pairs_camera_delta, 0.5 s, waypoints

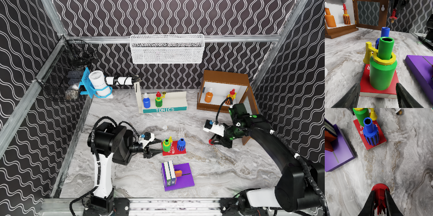R 247 158 821, -47 43 77, 33 -72 61, 16. L -15 207 915, 98 0 18, 12 72 -69, 58. Camera 888, -1 -62 -78

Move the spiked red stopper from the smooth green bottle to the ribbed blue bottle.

R: position x=-7 y=-6 z=-9 rotation rx=+2.1 ry=-2.8 rz=+0.0 grip=-16 | L: position x=-50 y=-21 z=-34 rotation rx=+1.3 ry=-6.8 rz=-1.6 grip=-1
